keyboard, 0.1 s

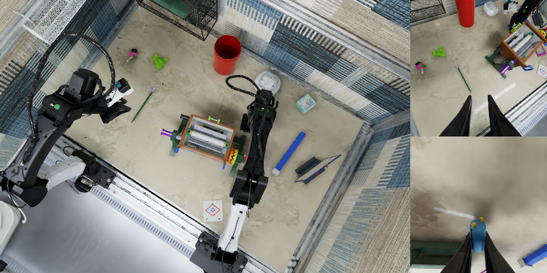R 190 1159 246, 0 100 0, 97 0 -24, 21. L -267 947 281, 57 80 20, 48 -12 -87, 27. Camera 1189, 0 98 18, 100 0 0

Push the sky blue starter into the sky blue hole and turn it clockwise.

R> d9 r1 s7 x21 L> x1
